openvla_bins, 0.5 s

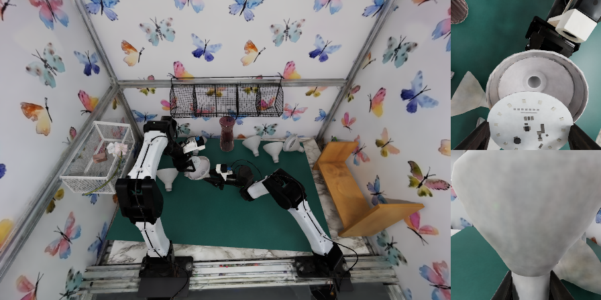R -92 123 909, -99 -15 -5, 9 -82 57, 34. L -151 57 825, 44 50 75, 35 67 -66, 78. Camera 885, 1 -66 -75

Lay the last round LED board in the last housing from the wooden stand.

128 128 128 128 128 128 0 128 127 129 129 128 128 194
